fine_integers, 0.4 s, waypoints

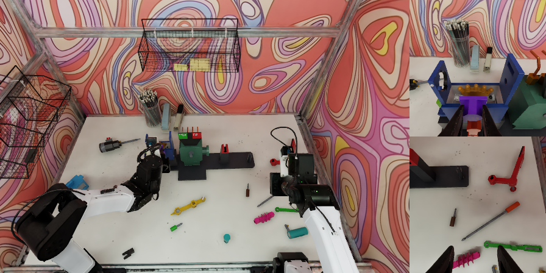R 257 -309 184, 62 -1 -79, -1 -100 0, 50. L 406 121 153, 96 2 -26, 2 -100 -1, 20. Camera -129 -56 880, 64 0 -77, -1 -100 0
25665,-30916,18424,29642,-212,10223,5008,40623,12119,15301,-24820,-193,-18942,2034

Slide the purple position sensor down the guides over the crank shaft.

25624,-30914,18400,29643,-203,10146,5030,40725,12015,14351,-24776,-240,-19181,756
